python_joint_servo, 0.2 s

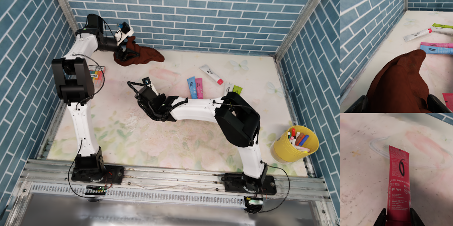R joints 61 119 82 -13 34 21, 327 108 90, 74 21 -64, 39 -90 16, 28. L joints 6 128 114 -43 59 59, 531 211 197, 36 -83 -43, -93 -35 -9, 70. Camera -180 18 830, 51 2 -86, 6 -100 2
right.servo_j([1.071, 2.082, 1.440, -0.235, 0.592, 0.373])
right.gripper.move(0.028)
left.servo_j([0.102, 2.230, 1.981, -0.754, 1.038, 1.038])
left.gripper.move(0.070)

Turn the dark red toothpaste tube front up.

right.servo_j([0.964, 2.010, 1.221, 0.072, 0.161, 0.677])
right.gripper.move(0.009)
left.servo_j([0.109, 2.288, 2.022, -0.875, 1.069, 1.060])
left.gripper.move(0.032)
